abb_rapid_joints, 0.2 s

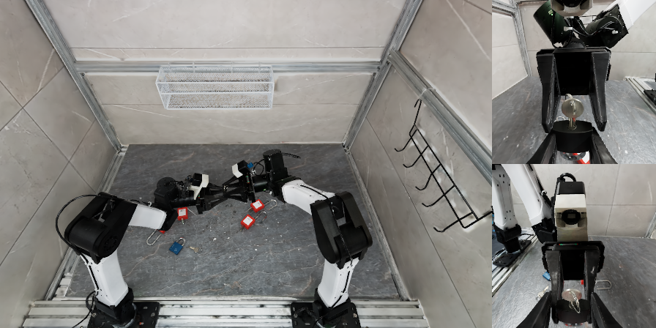R joints 22 105 66 7 -74 -30, 333 0 213, -14 98 -15, 99 14 -3, 36. L joints -22 108 43 68 61 -2, 333 15 188, 13 -99 1, -99 -13 0, 32. Camera -120 -65 880, 65 0 -76, 0 -100 0
T_ROB_R: MoveAbsJ [21.6,105.1,65.9,7.1,-73.8,-29.8], vmax, fine, tool0;
T_ROB_R: g_MoveTo 35.9;
T_ROB_L: MoveAbsJ [-21.6,108.3,42.8,67.9,61.0,-1.6], vmax, fine, tool0;
T_ROB_L: g_MoveTo 32.1;

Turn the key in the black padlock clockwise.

T_ROB_R: MoveAbsJ [21.6,104.8,66.5,7.9,-74.4,-29.8], vmax, fine, tool0;
T_ROB_R: g_MoveTo 36.6;
T_ROB_L: MoveAbsJ [-21.7,108.2,42.4,67.2,60.4,-1.6], vmax, fine, tool0;
T_ROB_L: g_MoveTo 0.0;
